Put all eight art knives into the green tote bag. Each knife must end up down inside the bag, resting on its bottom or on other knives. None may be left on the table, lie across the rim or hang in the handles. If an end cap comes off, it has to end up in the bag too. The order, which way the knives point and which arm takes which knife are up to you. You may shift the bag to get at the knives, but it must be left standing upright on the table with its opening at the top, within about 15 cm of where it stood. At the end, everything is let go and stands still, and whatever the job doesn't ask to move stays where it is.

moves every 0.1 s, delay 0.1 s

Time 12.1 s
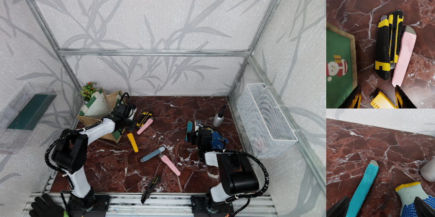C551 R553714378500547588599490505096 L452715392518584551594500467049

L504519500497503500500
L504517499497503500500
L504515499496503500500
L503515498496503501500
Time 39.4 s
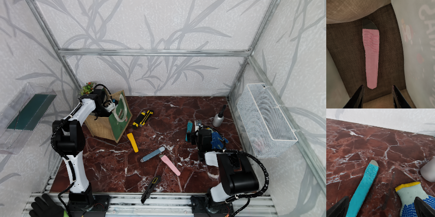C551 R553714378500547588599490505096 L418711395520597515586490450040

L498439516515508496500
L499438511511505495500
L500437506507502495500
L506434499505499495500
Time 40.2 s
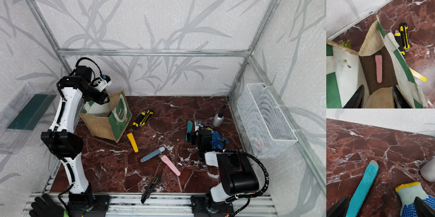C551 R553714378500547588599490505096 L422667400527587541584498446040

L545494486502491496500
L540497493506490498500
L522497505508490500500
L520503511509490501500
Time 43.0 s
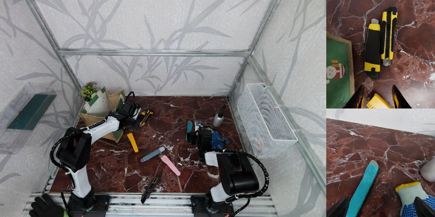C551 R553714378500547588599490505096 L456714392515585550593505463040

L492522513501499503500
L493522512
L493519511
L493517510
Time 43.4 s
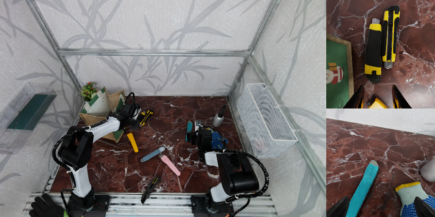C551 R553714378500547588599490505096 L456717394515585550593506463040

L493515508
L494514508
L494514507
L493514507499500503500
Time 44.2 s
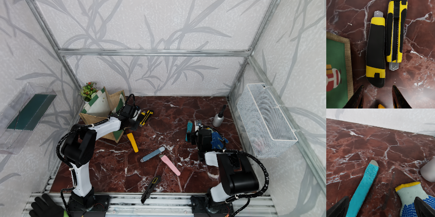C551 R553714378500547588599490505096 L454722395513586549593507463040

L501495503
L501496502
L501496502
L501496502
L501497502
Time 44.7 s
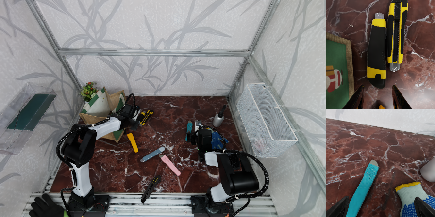C551 R553714378500547588599490505096 L454722396512586550593508463040

L501498501
hold
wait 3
L497507500500500500507
L494513501500499499507
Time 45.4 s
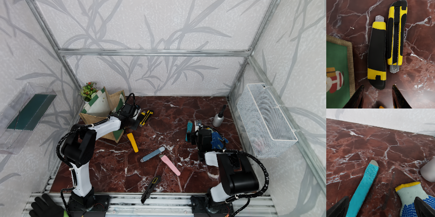C551 R553714378500547588599490505096 L454721396513586550593508463041

L491519501500499499505
L489526499
L491527496497500499500
L496526496497501499500
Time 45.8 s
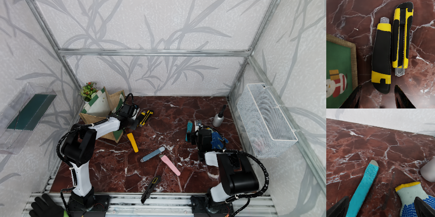C551 R553714378500547588599490505096 L452723398512584552593508465047

L499522498
L500521498
L499519496497502499500
L499518496497501500500
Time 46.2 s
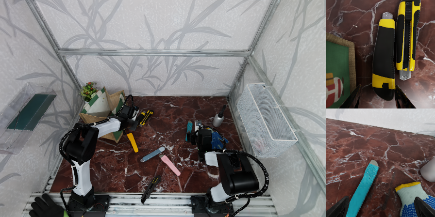C551 R553714378500547588599490505096 L451727399512584553594508466047

L500517498497501500500
L501516500
L502513503
L502509504
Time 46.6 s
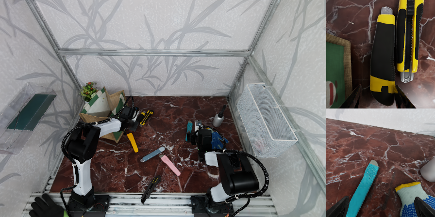C551 R553714378500547588599490505096 L452730400513585551593507465047

L501507502
L500506499
L500506498
L500506498
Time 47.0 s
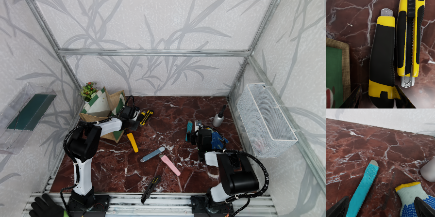C551 R553714378500547588599490505096 L452730401513585551593507465047

L500505498
L500504498
L500502499
hold
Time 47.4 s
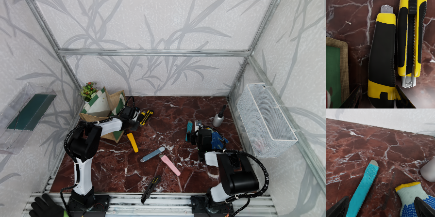C551 R553714378500547588599490505096 L452731401512585550593507465047

hold
L500501499
L500502499
L500502499500500500482
L500502499500500500482
L499501500500500500490
L499501500500500500490
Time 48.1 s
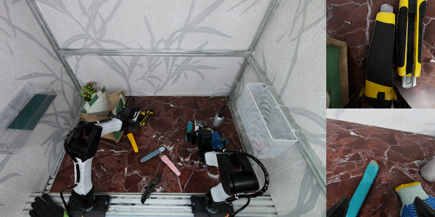C551 R553714378500547588599490505096 L452731401513585550593507464040

L499501500500500500490
L502487498
L505472497
L510455494
L516440492501499500490
L518421492503496499490
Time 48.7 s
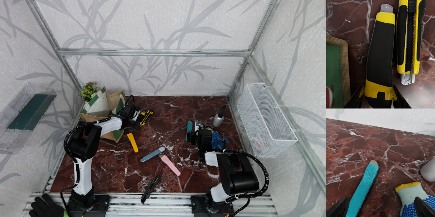C551 R553714378500547588599490505096 L452729399512587547593507464040

L515431496505496498490
L511427495505494499490
L501426492503493500490
L495417491502491501490
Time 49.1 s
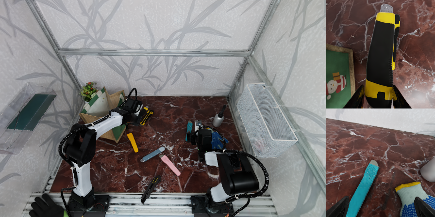C551 R553714378500547588599490505096 L458713399512587548593507465040

L494430493503492500490
L489426490503492500490
L484427486501492501490
L475422485500492501490
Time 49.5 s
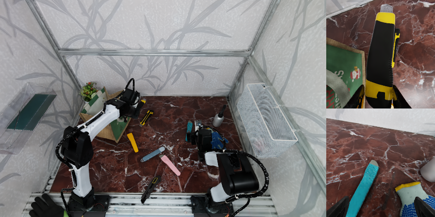C551 R553714378500547588599490505096 L457694399509586550595507471040

L468418485501492501490
L454430482500492503490
L445441478497492504490
L446456475496494506490
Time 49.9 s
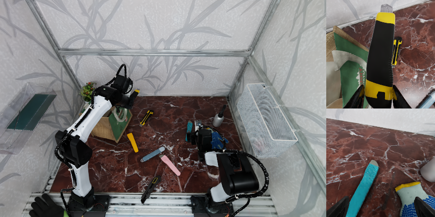C551 R553714378500547588599490505096 L449672399506585552597507477040

L451464474496496506490
L458473475496498506490
L469477478497500505490
L473477481499500504490
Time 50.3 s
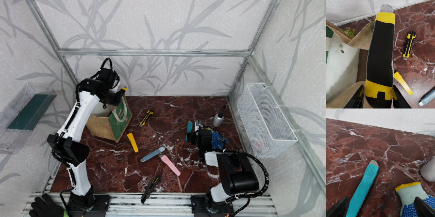C551 R553714378500547588599490505096 L433664395499588547598510482040

L477479483500500504490
L479482484500500503490
L481481485500499503490
L484480487502499502490
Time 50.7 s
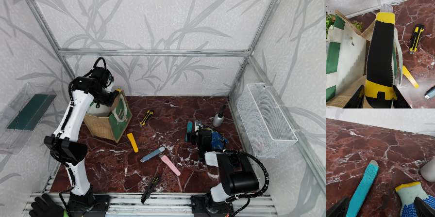C551 R553714378500547588599490505096 L426663392496590543598513483040

L487480488503500502490
L488484489502500502490
L488484489
L488483489502499502490
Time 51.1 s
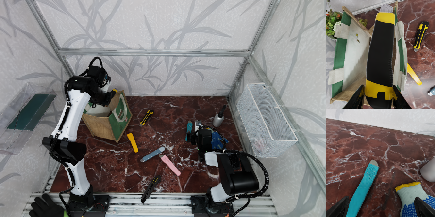C551 R553714378500547588599490505096 L422662391494591542597514483040

L489481489503499502490
L492481490503499502490
L495483492504500502490
L496484493504500501490
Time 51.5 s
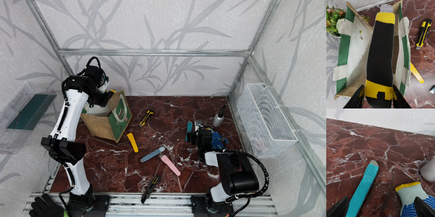C551 R553714378500547588599490505096 L420661389493591541597515483040

L496485494504499501490
L496485494504499501490
L496485494504499501490
L497485494504499501490
L497486495504499501490
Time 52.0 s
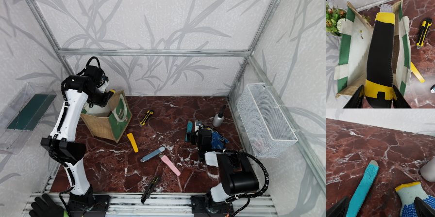C551 R553714378500547588599490505096 L419661389493591541597516483040

L498489496503500500490
L499494498
hold
L501503501
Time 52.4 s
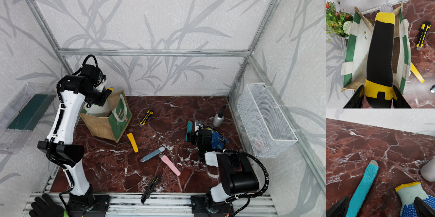C551 R553714378500547588599490505096 L419656387492589544597517484040

L501504502
L501504502
L501503502
L501503502
L501503502
L501504502
L501504502
L501504502
L488507495496498504490
L474509489492497508490
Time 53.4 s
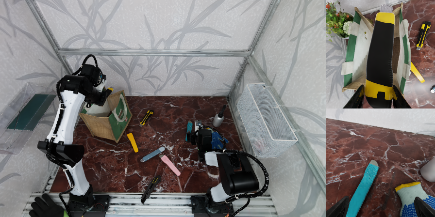C551 R553714378500547588599490505096 L419656387492589544597517484040

L465519488488496511490
L462528489485495513490
L469530492485496511490
L480538499484496508490
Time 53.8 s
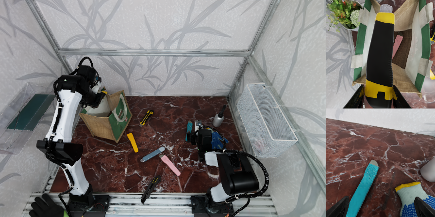C551 R553714378500547588599490505096 L409660385483592536596523486040

L487543506485496505490
L492538507488497503490
L495539506488496501490
L497540506488495499490
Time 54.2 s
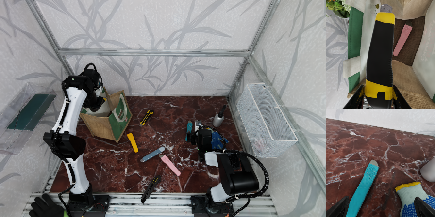C551 R553714378500547588599490505096 L406672388479595523596525485040

L499533504490495498490
L501537504490493495490
L503538503490491491490
L503529501492491492490
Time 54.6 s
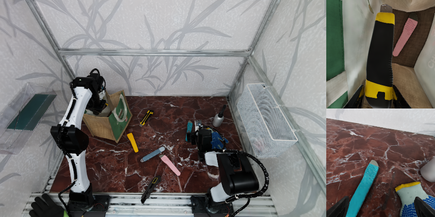C551 R553714378500547588599490505096 L405684390480597512597522486040

L504534500492490490490
L506538498493488488490
L507530497495490490490
L507535497494491491490
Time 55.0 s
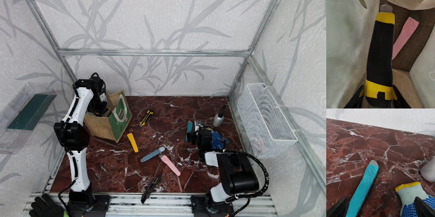C551 R553714378500547588599490505096 L405694392488599504599513494040

L508534500495492493490
L509536500495493494490
L507535500497493495490
L506530499498495496490
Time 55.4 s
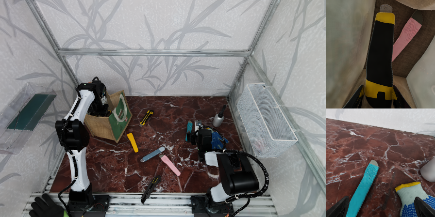C551 R553714378500547588599490505096 L406702392493600501600507499040

L504524499500495497490
L504516501501496498490
L503512500502496499490
L503508499502497499490
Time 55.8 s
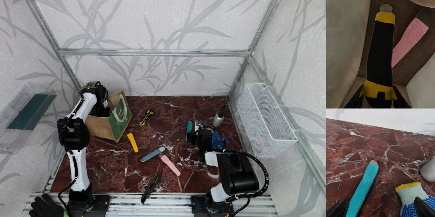C551 R553714378500547588599490505096 L407710393495600501600505502040

L503508497501497499490
L503504497
L504503497502498499490
L504501495501498499514
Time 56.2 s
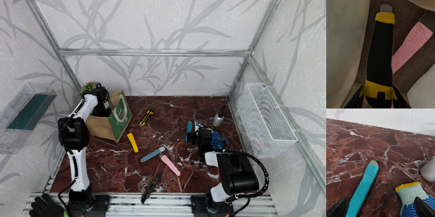C551 R553714378500547588599490505096 L407714395495600502600505503040

L504499494500498499510
L503495494500498499507
L504494493
L504495492
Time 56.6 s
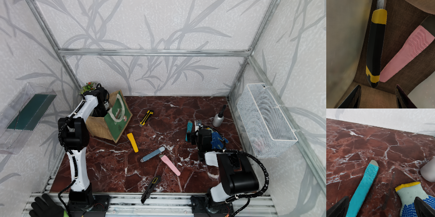C551 R553714378500547588599490505096 L407716395495600504600505504049

L504495492
L503495492
L503495494
L502497495
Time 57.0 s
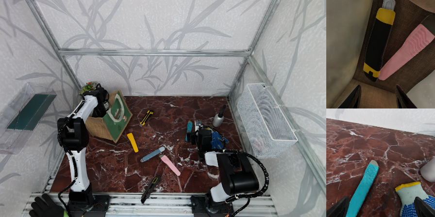C551 R553714378500547588599490505096 L407715394495600504600504506049

L502499497
L500501497
L500501498
hold
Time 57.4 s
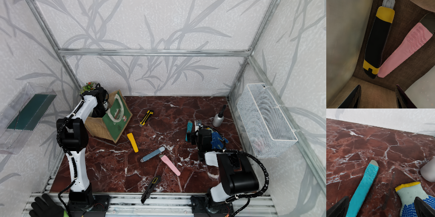C551 R553714378500547588599490505096 L408714393496600504600504506049

hold
hold
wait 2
L493488500500501497500
L486475500500502494500
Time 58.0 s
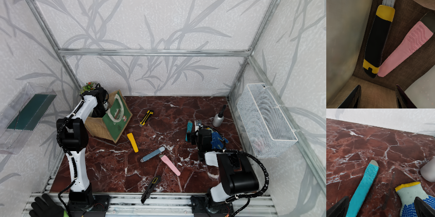C551 R553714378500547588599490505096 L408714393496600503600504506049

L487459501503504492500
L487450501506506492500
L496449500507508493500
L504445501508510494500
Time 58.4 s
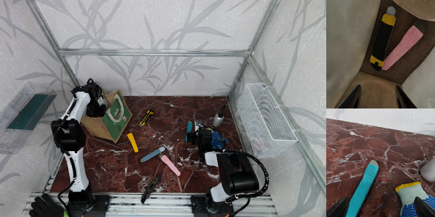C551 R553714378500547588599490505096 L404703394502600506600497505049

L509438507512509495500
L511435509514508496500
L519437502515506498500
L526441496514505499500
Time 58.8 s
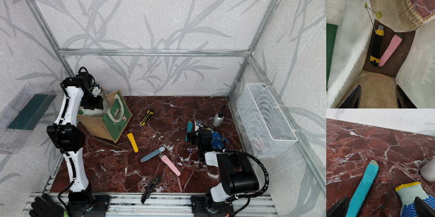C551 R553714378500547588599490505096 L405682397507597521600493497049

L541455493513504501500
L552456496515504502500
L553469500515503502500
L546482509515501502500
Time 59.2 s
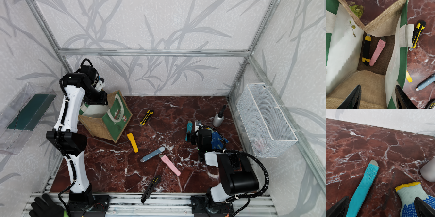C551 R553714378500547588599490505096 L420668393510594532599493489049

L539497516513499503500
L524500520512498502500
L524503522512499502500
L528505520513500501500
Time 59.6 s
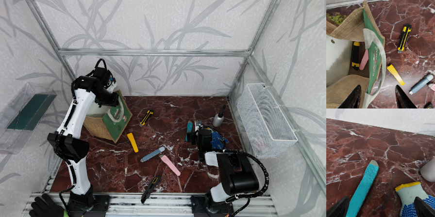C551 R553714378500547588599490505096 L433668393509592537599496484049

L535506519514502501500
L528502517513502500500
L526505519513503499505
L523511519512503499505
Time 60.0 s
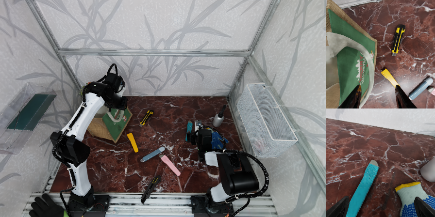C551 R553714378500547588599490505096 L444674393510591540598498479050

L525518518512504499500
L521510518511503499500
L522512518511504498500
L520514519511505497500
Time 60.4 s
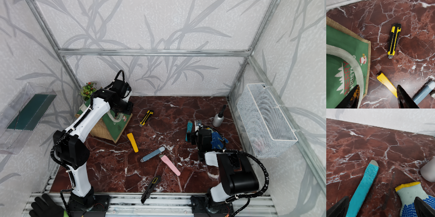C551 R553714378500547588599490505096 L450682393512590542597499475054

L521526517510507497500
L517519516509506498500
L520517518509507497506
L522518520509508497506
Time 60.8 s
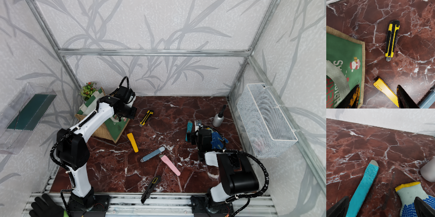C551 R553714378500547588599490505096 L453693394514589543596499471055

L523529519508509497500
L519527516506508498500
L519533517505507498500
L519538520504507498500
